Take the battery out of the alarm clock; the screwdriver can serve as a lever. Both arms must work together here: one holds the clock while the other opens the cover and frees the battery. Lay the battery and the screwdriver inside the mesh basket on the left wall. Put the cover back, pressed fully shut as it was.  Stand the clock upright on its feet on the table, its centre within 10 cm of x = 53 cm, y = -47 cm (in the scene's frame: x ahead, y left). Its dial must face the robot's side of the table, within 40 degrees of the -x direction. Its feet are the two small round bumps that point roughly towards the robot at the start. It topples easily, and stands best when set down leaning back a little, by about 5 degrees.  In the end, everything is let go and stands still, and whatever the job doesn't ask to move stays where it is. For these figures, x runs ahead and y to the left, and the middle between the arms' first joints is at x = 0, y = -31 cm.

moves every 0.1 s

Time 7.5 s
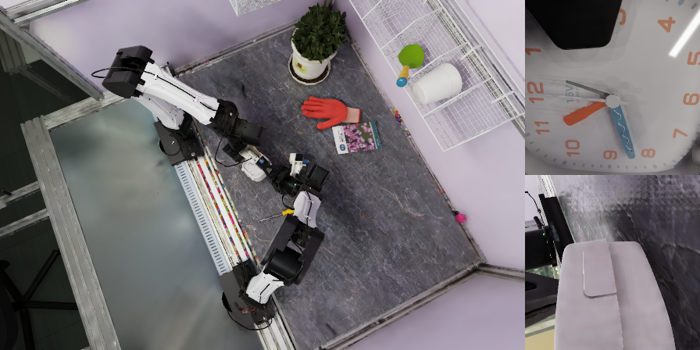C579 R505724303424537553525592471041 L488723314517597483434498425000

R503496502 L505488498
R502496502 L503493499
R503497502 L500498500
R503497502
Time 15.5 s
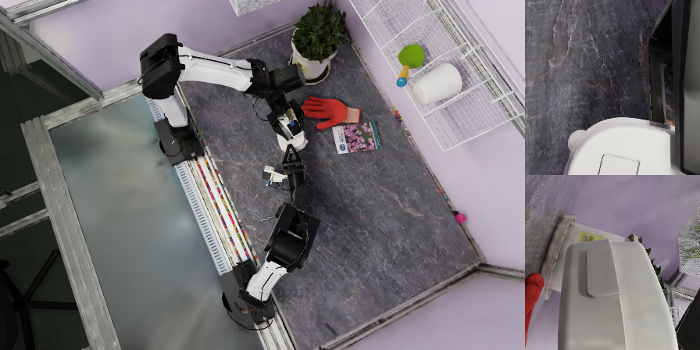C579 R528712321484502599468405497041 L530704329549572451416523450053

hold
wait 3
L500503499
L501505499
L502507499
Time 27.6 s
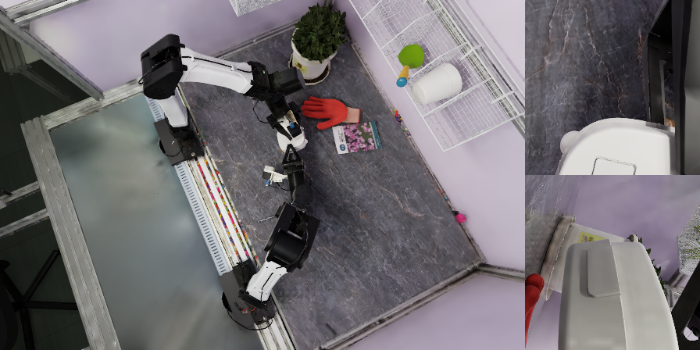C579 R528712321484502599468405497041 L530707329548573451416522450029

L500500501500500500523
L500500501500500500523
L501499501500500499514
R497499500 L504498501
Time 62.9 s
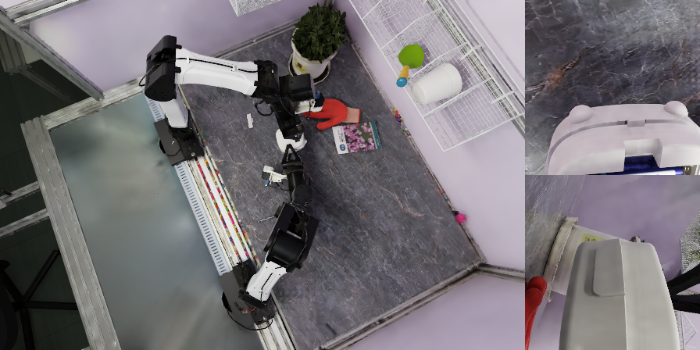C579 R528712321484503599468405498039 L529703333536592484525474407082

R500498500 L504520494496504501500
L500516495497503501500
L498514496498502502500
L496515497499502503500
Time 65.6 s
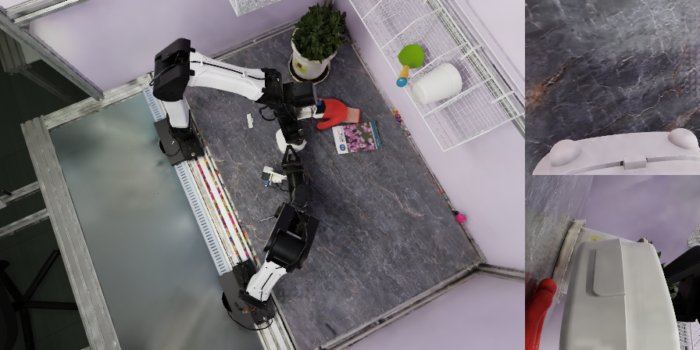C579 R528714321484506599470405501039 L531711331536591480522471407082

R499493501504499498490 L498501501
R500492501504499498490
R500492501504499498490
R500492501504500498490
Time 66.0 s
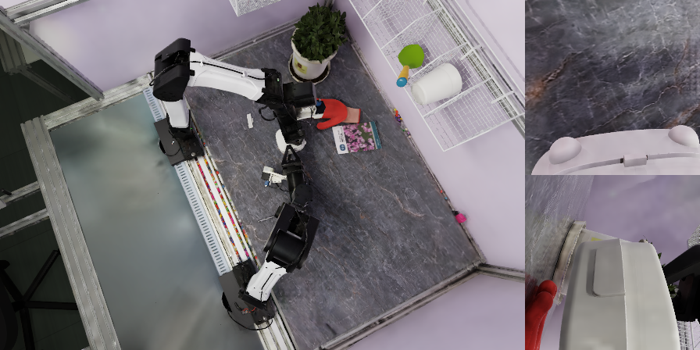C579 R527714321484506599470405501039 L531711331535591480523471407082

R500492501504500498490
R500492501504500498490 L500500500500500500495
R501492501504500498490 L500500500500500499495
R500492501504500498490 L500500500500500499495
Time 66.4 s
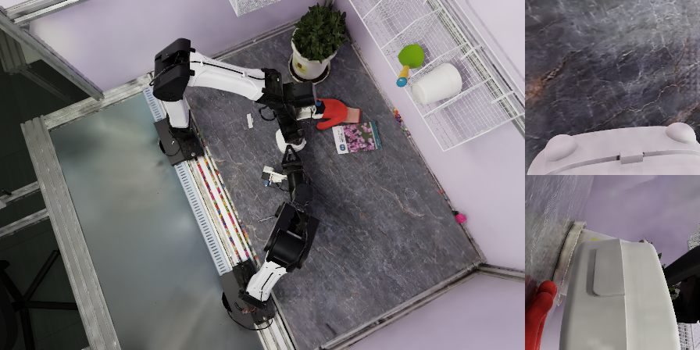C579 R527714321484506598470405501039 L530711331535592480522471407078

R500492500504500498490 L501500501501500499495
R500490500504500498490 L502498501501500499495
R500490500504500497490 L502497500500500499495
R500490500504500497490 L502497501500499499495
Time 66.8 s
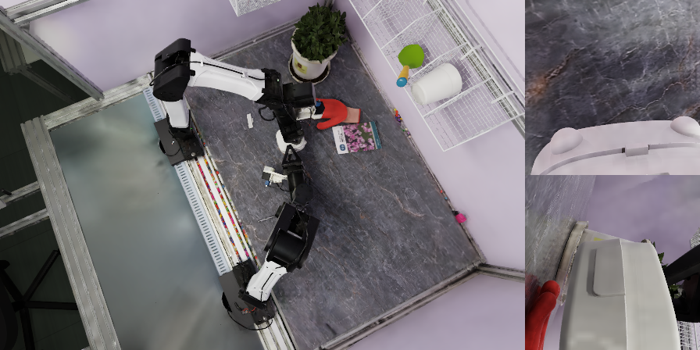C579 R528715321484506598471404501039 L530712332534592480522472407072

R500490500504500497490 L502497500500499499495
R500490500504500497490 L502497499499499499495
R500491500504500498490 L502497499499500499495
R500492500504500498490 L502497499499500499495
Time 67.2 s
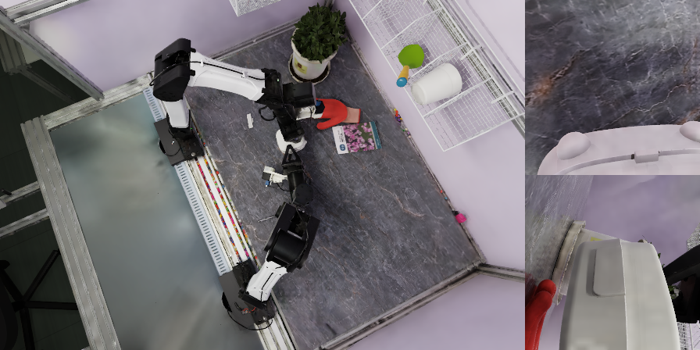C579 R528714321483506598469405500039 L530712332534592481523473407068

R501492500503501499490 L502497498499500499495
R501492500503501499490 L502497498499500499495
R501492500503501499490 L502497499499500499508
R501492499503501499490 L502497499
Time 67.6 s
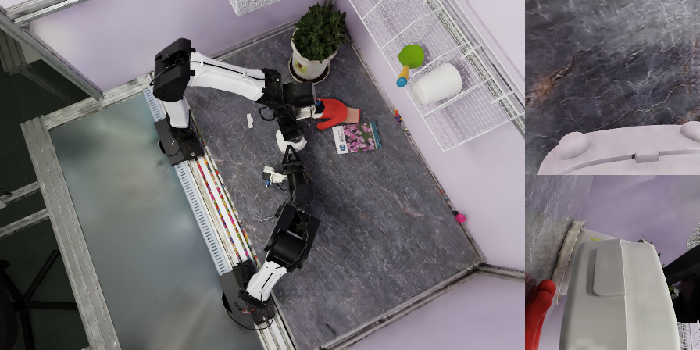C579 R528714321483506598469405500039 L530712332534592481523472407067

R501492499503500499490 L502497499
R500492500503500499490 L502497499
R500492500503500499490 L502497499
R499492500503500499490 L502497499
R500492500503500499490 L502497498
R500493500503500499490 L502497498
R500493500503500499490 L502497499
R500493500503500499490 L502498499
R500493500503500499490 L502498499
R500493500503500499490 L502498498
R500493500503500499490 L502498499
R500493500503500499490 L502498499
R500493500503500498490 L502499499
R500493500503500498490 L502499499
R500493500503500498490 L502499499
R500494500503500498490 L501499499
R500494500503500498490 L501499499
R500494500503500498490 L501498499497501498500
R500493500503500498490 L501497499495502497500
R500494500503500498490 L500497498492503497500
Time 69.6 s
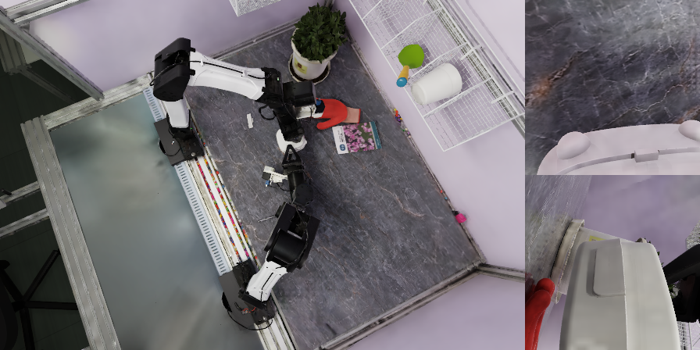C579 R528714321484505599469405500039 L530711332535592480523471407068

R500494499503500498490 L500497498491504496500
R500494499503500498490 L498497498490504496500
R499495499503500499490 L498498498490504496500
R498495500503499499490 L497498498490503496500
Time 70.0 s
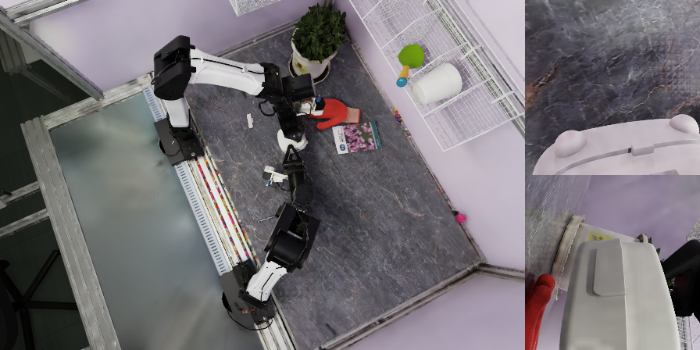C579 R529714321485505599469405500039 L531710332537588470519461410068

R498494499503499499490 L496498498491503497500
R497494500503499498490 L495499498493503497500
R497494500503499498490 L495499498495503498500
R497494500503499498490 L495500498497502499500
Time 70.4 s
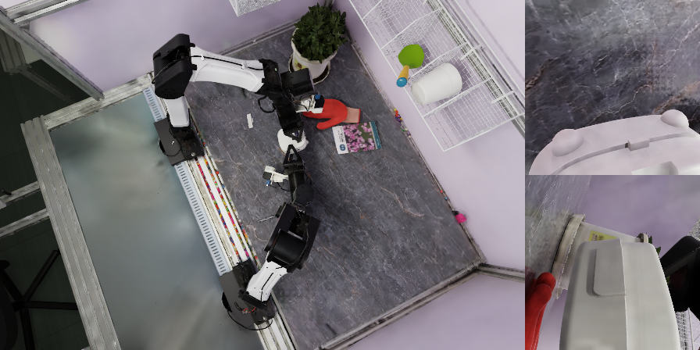C579 R529714321485505599469405500039 L531709333539585463516454412069

R497494500503499498490 L495500498
R497495500503499499490 L495501498
R497495500503499498490 L495501498
R497494500503499498490 L495501498499501500514
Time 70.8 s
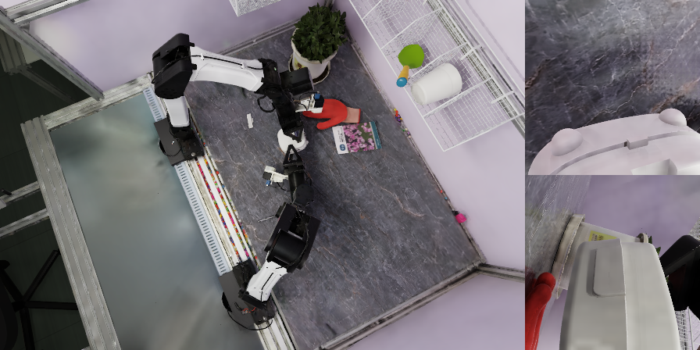C579 R529714321485505599469405500039 L531709332539584462515453413069

R497494500503499498490 L496501499500500500512
R498495500503499499490 L497501500501500500507
R498495500503499499490 L498503503
R499494500503500499490 L498503503
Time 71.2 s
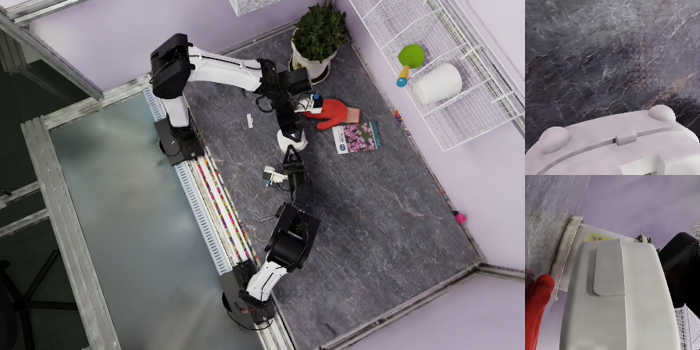C579 R529714321485505599469405500039 L530709332540583460514451414080

R499494500503500498490 L498503503
R499494500503500498490 L495494503
R500494500503500498490 L493485504
R500494500503500498490 L491477504504503500500
R502496500 L491471504506506499500
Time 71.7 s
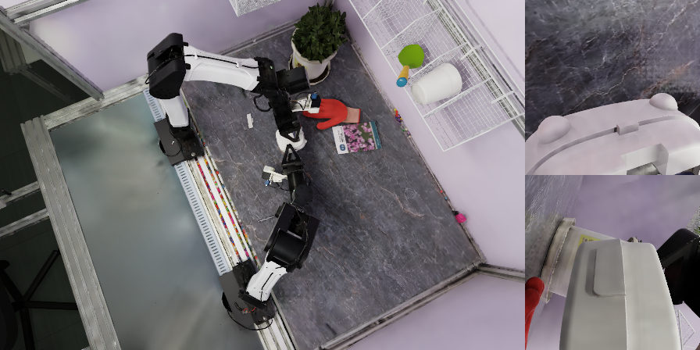C579 R527712321483502599468405496039 L527707331537584460514452413080

R503500500 L495474505514518496495
R503504500 L498477506521529492495
R503506500497501501490 L499483506527539490495
R503507500497501502490 L497489506531546490495
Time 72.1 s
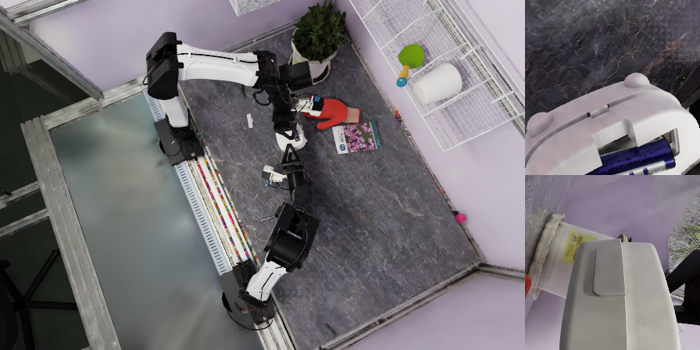C579 R527710321483500599466406494039 L526700332534588465486468406074

R503507500497501502490 L497494508534549490495
R503508500496501502490 L497497509536551491495
R503508500496501502490 L498498511536551491495
R503508500496501502490 L500496511536551490495
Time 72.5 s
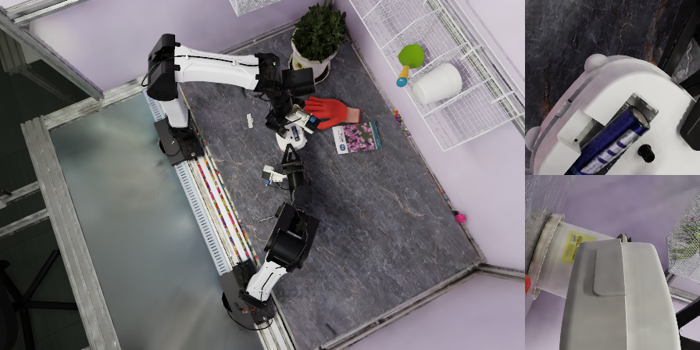C579 R527710321483500599466406494039 L525699333528593478439500421067

R502508500496501502490 L501496512534547491495
R501508500496500502490 L502493512532544491495
R501508500496500502490 L503491511526535492495
R501508500496500502490 L503489510521528492495
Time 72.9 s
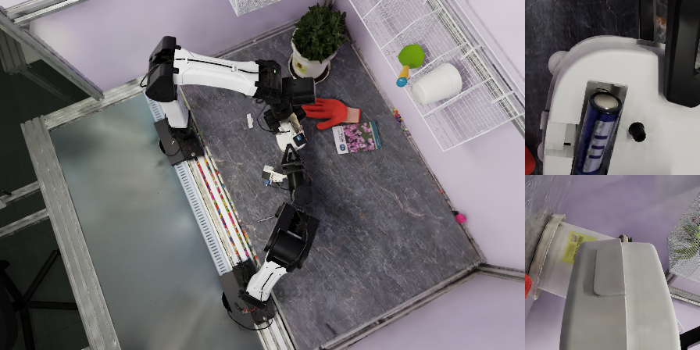C579 R527710321483500599467406495039 L524700334527596492413521456061

R500507500497500502490 L503489509514518494495
R500505500 L503490507509510495495
R500503500 L504492506505504496495
R500502500 L504493504504502497495
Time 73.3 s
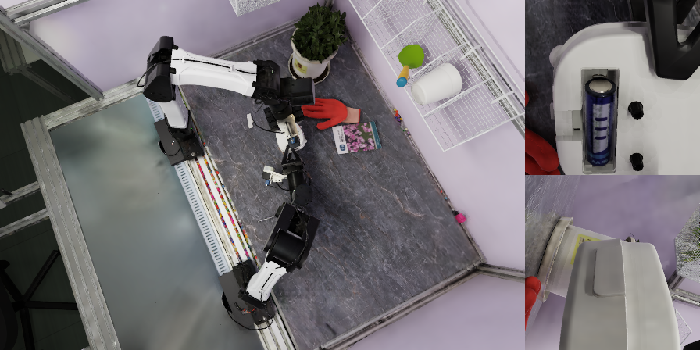C579 R527712321483502599468405497039 L524699336529596496409526468054

L504493503503500497495
L503493503502500497495
L503493503501500497495
L503493502501500497495
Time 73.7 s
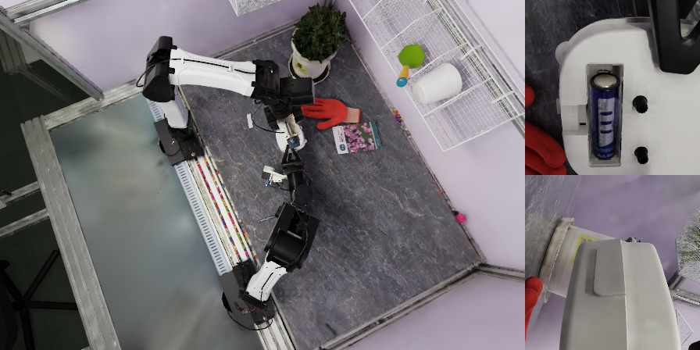C579 R527712321483502599468405497039 L525698336530595497409527470048

L503496501500499498495
L502498501500499499495
L502499501500499500495
L501499500500500500495
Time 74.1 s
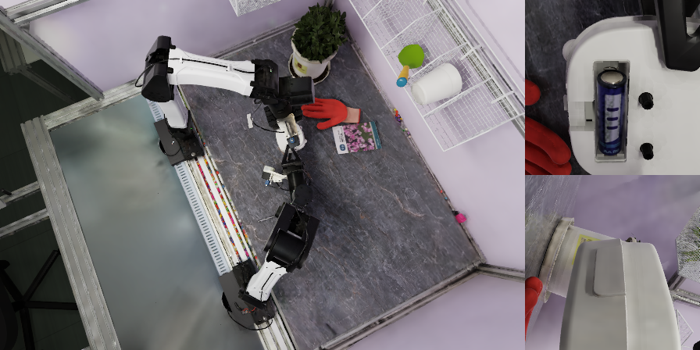C579 R527712321483502599468405497039 L525697336531595498409529470041

L501499500500500500495
L501499500500500500495
L501499500500500500495
L501499500500500500495
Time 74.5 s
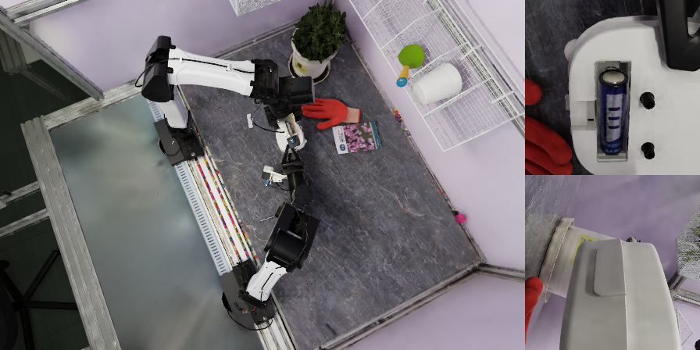C579 R527712321483502599468405497039 L525697336531595498409529470034

L501500500500500500495
L500501500500500500495
L500501500500500501495
hold
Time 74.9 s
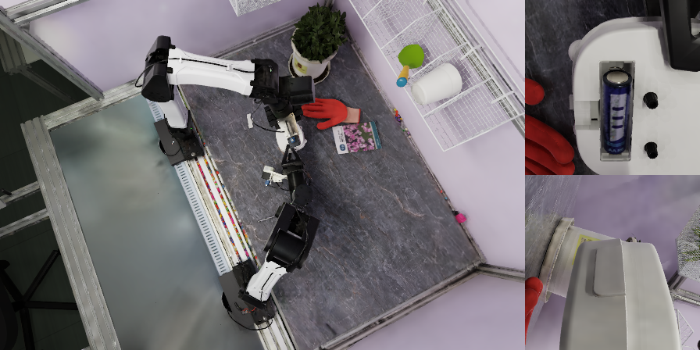C579 R527712321483502599468405497039 L526696336532595498409530470028

hold
L499503500
L498503499
L498503500
L503507488499500499500
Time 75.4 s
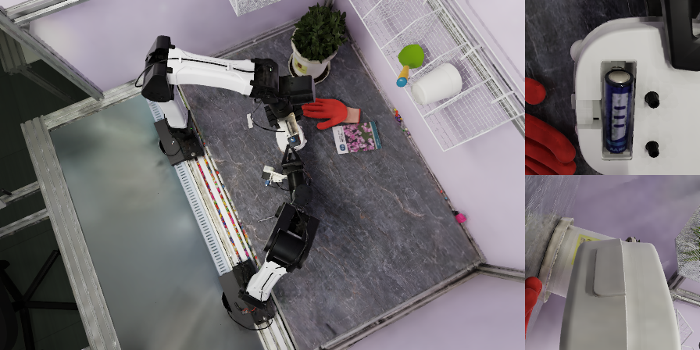C579 R527712321483502599468405497039 L526696336532595498409530470028

L509510477498501497500
L513514470497501496500
L513518471496500497500
L511520483497499498500
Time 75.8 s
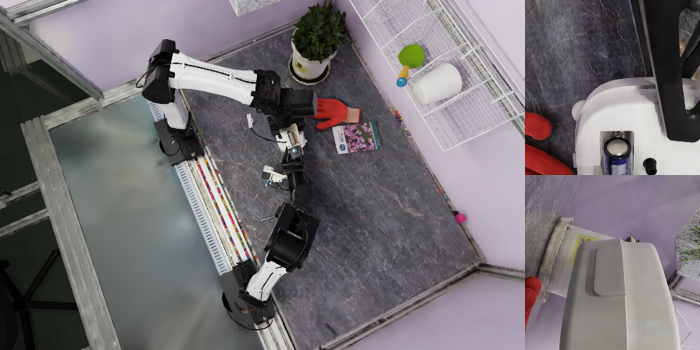C579 R527712321483502599468405497039 L529698328535594495410532472028

L509520492498498499500
L506515497
L504511498
L502510498
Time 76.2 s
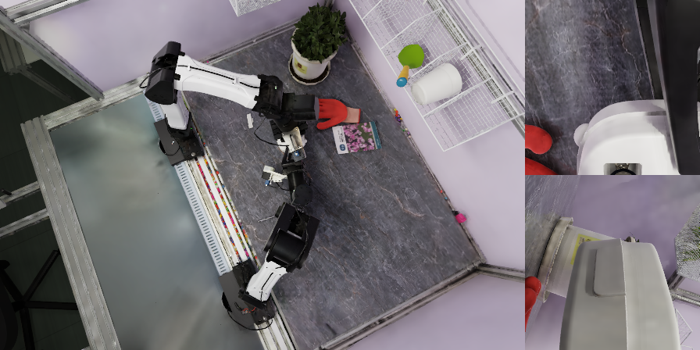C579 R527712321483502599468405496039 L531700327536593494410533471028

L501510499
L502514499
L502518499
L503521499
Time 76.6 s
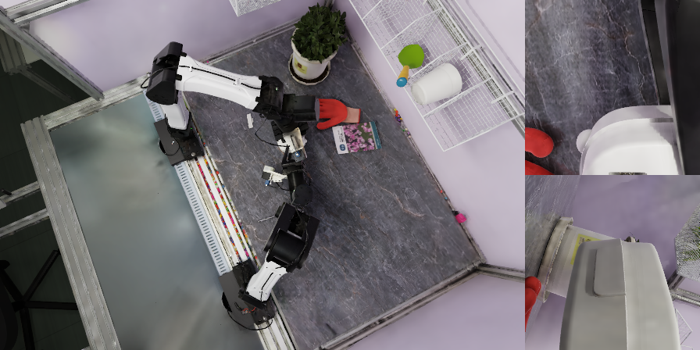C579 R527712321483502599468405496039 L531701327537593494410533471028

L503521499
L503516499
L502512499
L500510500
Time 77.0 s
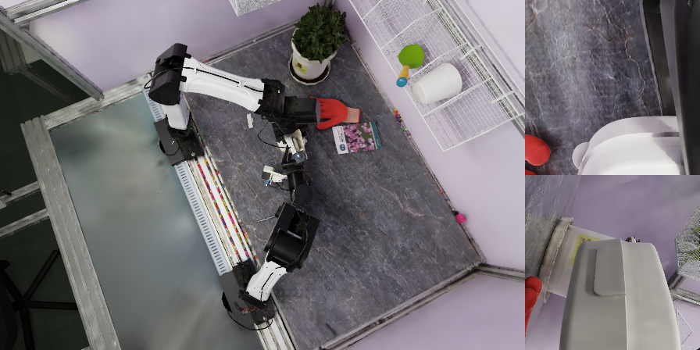C579 R527712321483502599468405497039 L533704326536593494410533471028

L499510500
L499510500500499501495
L498510500500499501495
L499508500500499501492
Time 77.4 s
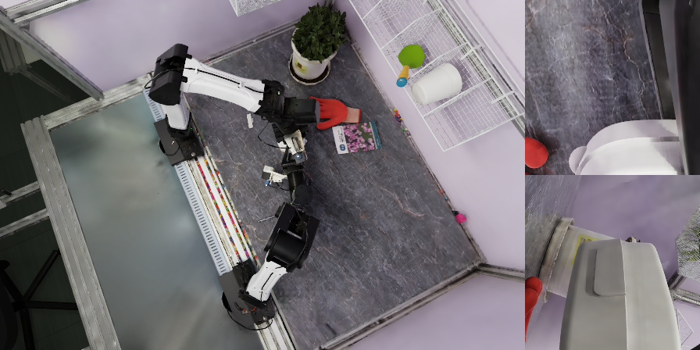C579 R527712321483502599468405497039 L533705326537593494410533471023

L499506500500499501492
L499504500500500501492
L500503500500500500493
R499498500 L500502500500500500494
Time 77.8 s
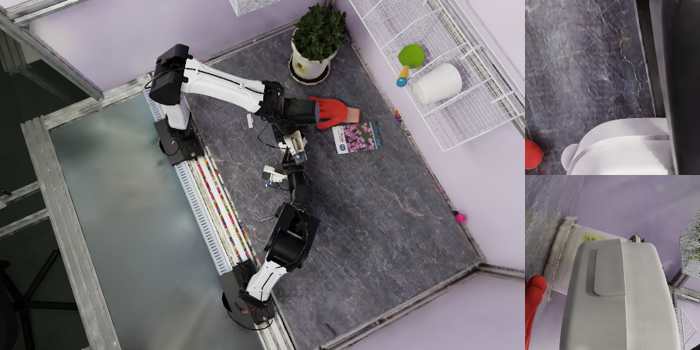C579 R528713321484503599469405498039 L532707326536593494410533470014

R499498500 L500501500500500500494
R499497500 L500501500500500500495
R500497500 L500500500500500500495
R500497500 L500500500500500500506
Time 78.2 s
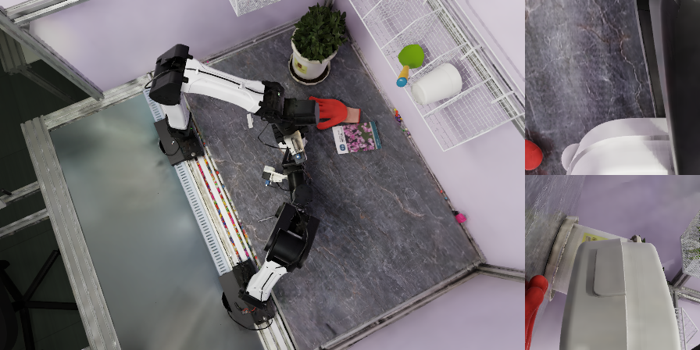C579 R528713321484503599469405498039 L532707326536593494410533470013

R499497500
R499497500
R499497500
R499497500
R499497500
R499497500
R500497500
R499497500
R499497500
R499497500
R500497500
R500497500
R499497500 L500498498
R499497500 L499495495
R500497500 L497487496
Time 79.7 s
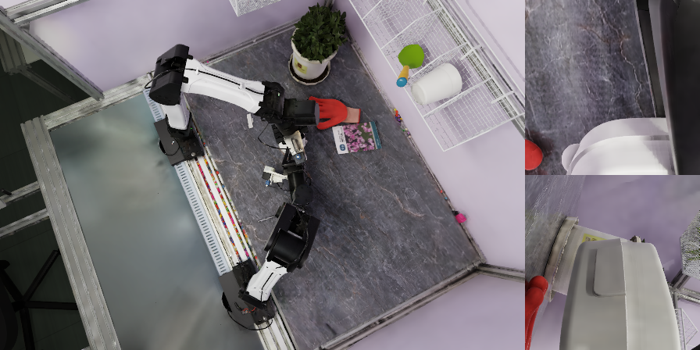C579 R528713321484503599469405498039 L532707326536593494411533470013

R501497500 L494480496
R501497500 L491473497
R502498501 L490466498499499498500
R503500501 L488457505497494495500
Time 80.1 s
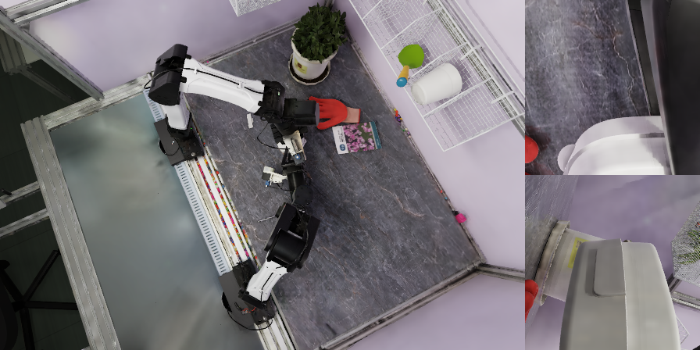C579 R527711321482501598468405495039 L531705326534594495410531470013

R504502501 L486448512495490492500
R504504501498503501490 L481434527492479486500
R504506500497503501490 L478424541490470482500
R502508500496502502490 L476419550488463478500
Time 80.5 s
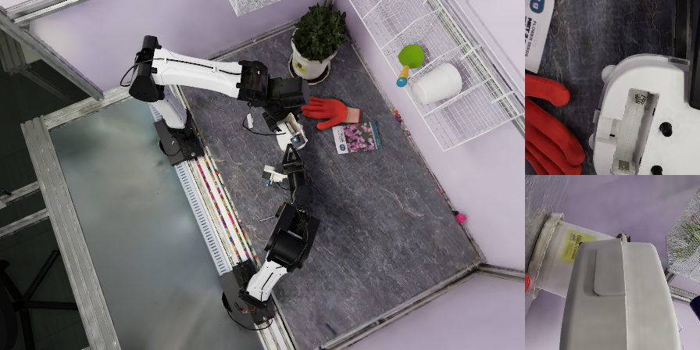C579 R528710321483499599467406494039 L526687334547588498424540449013

R501508500496501502490 L473421552487460478500
R500508499496500502490 L473426552486459479500
R499508499496500502490 L473428552485458479500
R499508499496499502490 L474423552486458477500
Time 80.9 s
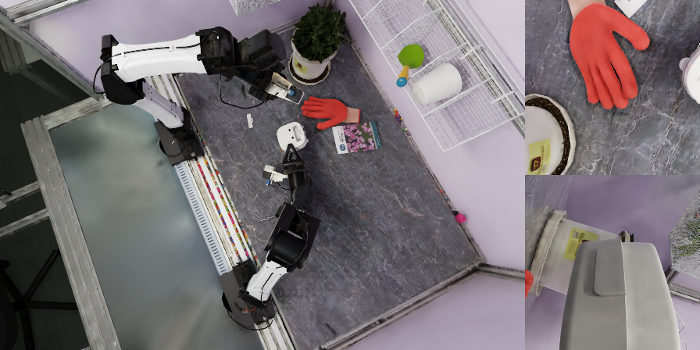C579 R528711322484500599467406495039 L518668351561578512461543419013

R499507499497499501490 L474417552486458475500
R498504499 L472414552487458474500
R498502499 L470415553487457474500
L469422556487457475500
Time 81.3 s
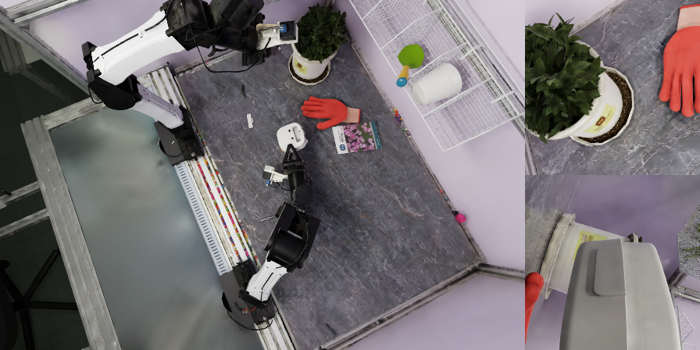C579 R528712321484502599468405497039 L512645369569565532510536407013

L469428560487457475500
L472442568487458477500
L475453572487460478500
L477462568489464480500
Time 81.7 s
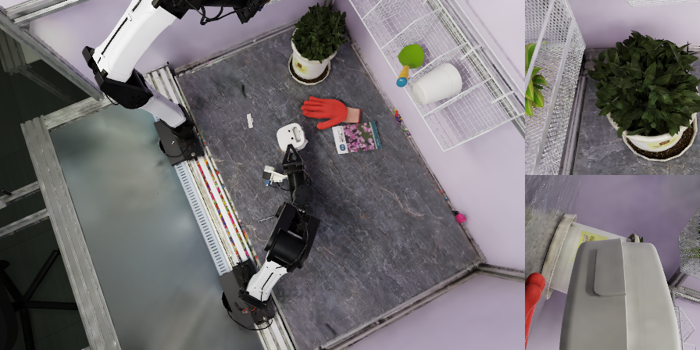C579 R528712321484503599468405497039 L504629392562556555556518419013

L479465561491469480500
L483469544494476483500
L485471532496481485500
L489476515499489489500
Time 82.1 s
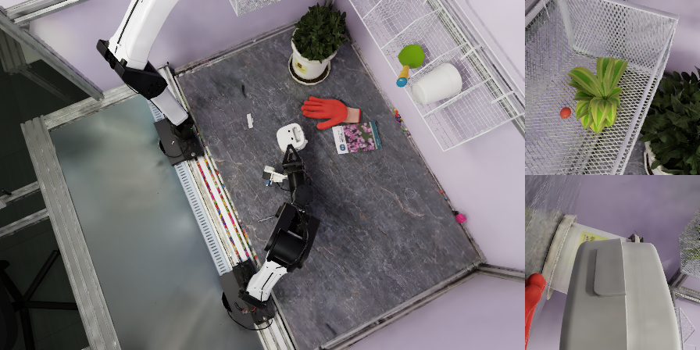C579 R528712321484503599468405497039 L501625408553554565576503435013

L490480505501494492500
L491483499502497495500
L492482498503498496500
L493482498504498496500
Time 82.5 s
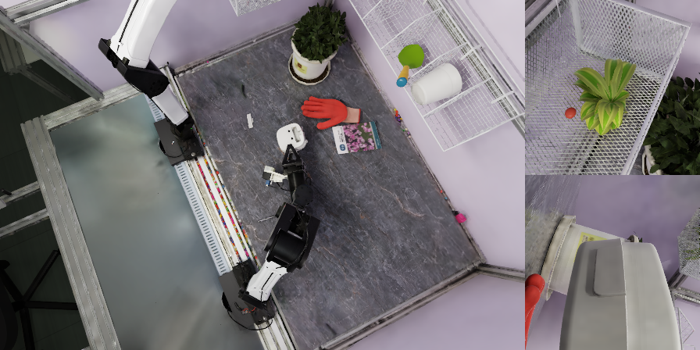C579 R528712321484503599468405497039 L500624409552554566578500438013

L493482498504499496500
L494485498504499497500
L494486498504499497500
L496489498503499497500
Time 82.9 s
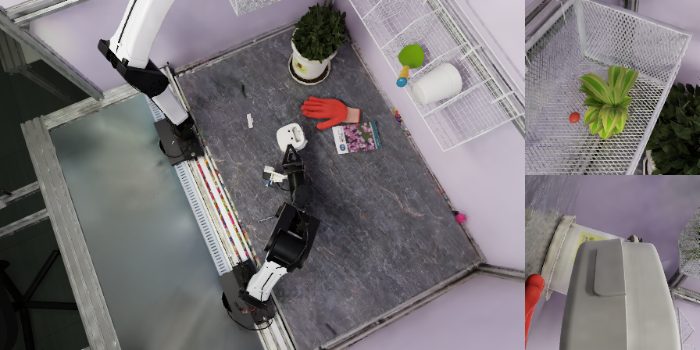C579 R528712321484503599468405497039 L500622409552553567579500439013

L497491498502500498500
L498493499
L500495500
hold
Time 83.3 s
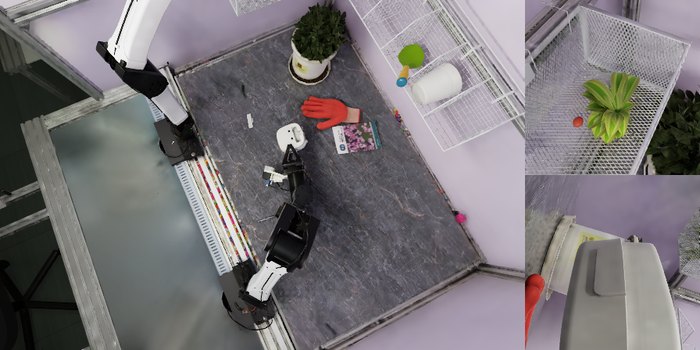C579 R528712321484503599468405497039 L499620409553551568579500439013

hold
hold
L501502500
L501502500
L501502500
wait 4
L504503515501504500500
L507505529501508499500
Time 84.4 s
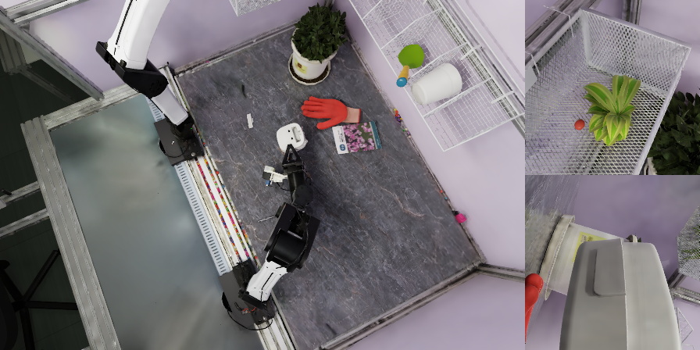C579 R528712321484502599468405497039 L498619411553549569579499439013

L512508545501512499500
L522512553501517500500
L526520547499521502500
L525525538498523504500
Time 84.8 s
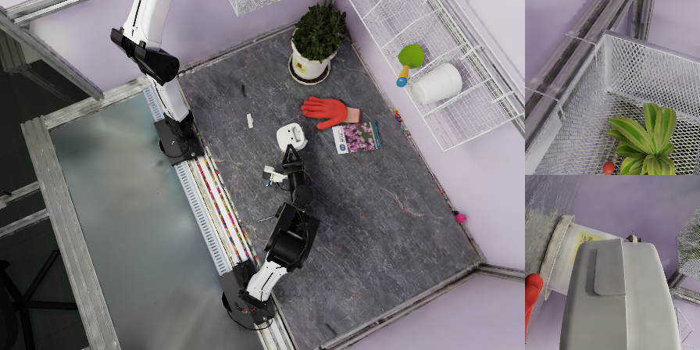C579 R528712321484502599468405497039 L499623427558550564575499434013

L520534519494522507500
L515540507492520510500
L511546497489517513500
L507547494488514514500
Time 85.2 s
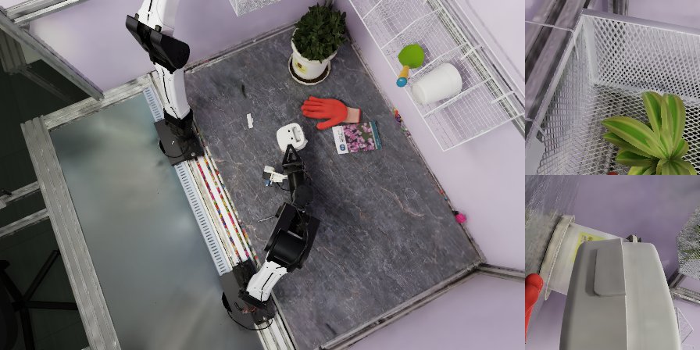C579 R528712321484502599468405497039 L503632434564557551563500422013

L504543494489510513500
L501541494489508512500
L500538494490506511500
L501536494490505511500
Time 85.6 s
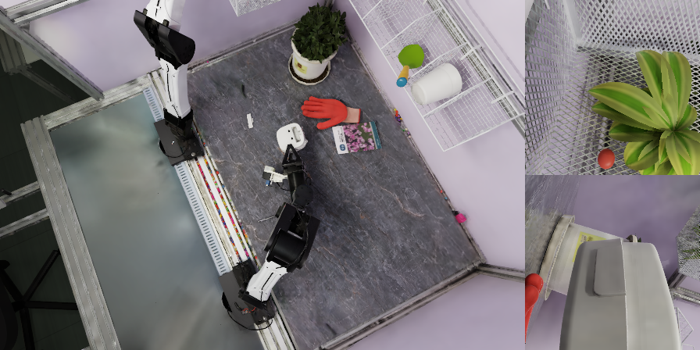C579 R528712321484502599468405497039 L503642434560568542557501418013

L501536495490504511500
L501536495490503511500
L501529495492502509500
L500521495494501507500
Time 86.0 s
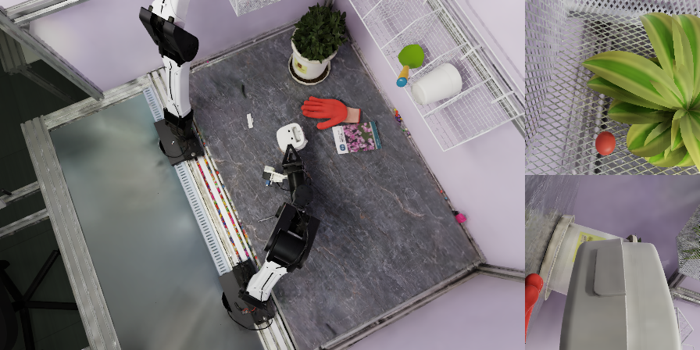C579 R528712321484502599468405497039 L502649434555575537555499417013

L501514495496502505500
L502512495497502504500
L502512496497502504500
L502512496496501503500
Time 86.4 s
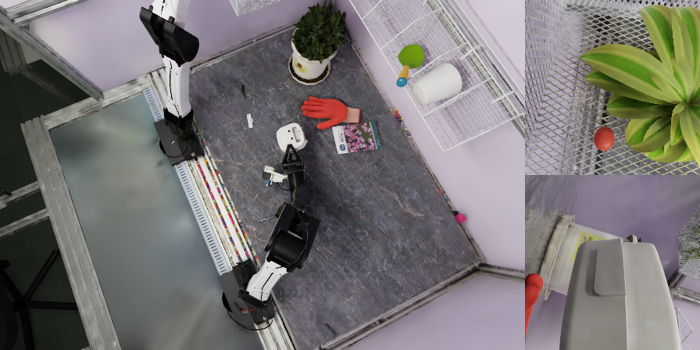C579 R528712321484502599468405497039 L502650434555575536555500417013

L502511496496501503500
L501509498497501502500
L500505499
hold
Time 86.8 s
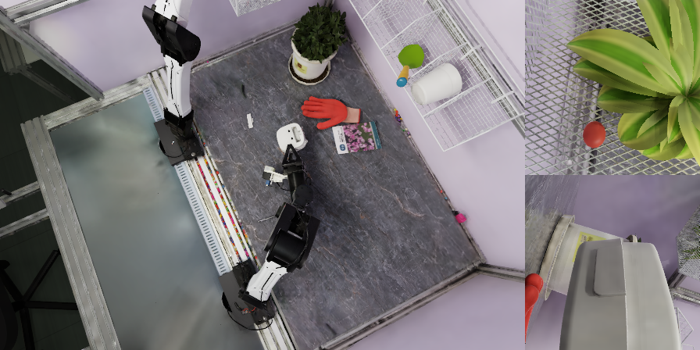C579 R528712321484502599468405497039 L503653433553578533554499416013

hold
hold
L500499500500500500519
L500499500500500500519
